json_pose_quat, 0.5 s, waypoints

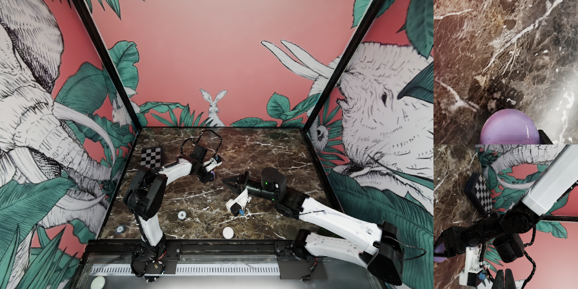R 195 14 268, 36 90 -24, 16 19 97, 0. L 347 88 48, 24 -40 -88, -85 -52 0, 49. Camera -126 53 887, 63 -1 -77, 0 -100 0
{"right": {"position": [0.195, 0.014, 0.268], "rotation": [0.093, 0.180, 0.766, 0.610], "gripper": 0.000}, "left": {"position": [0.347, 0.088, 0.048], "rotation": [0.118, 0.847, -0.475, 0.210], "gripper": 0.049}}

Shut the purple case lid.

{"right": {"position": [0.195, 0.015, 0.262], "rotation": [0.094, 0.184, 0.772, 0.601]}, "left": {"position": [0.351, 0.100, 0.013], "rotation": [0.087, 0.853, -0.490, 0.158], "gripper": 0.038}}
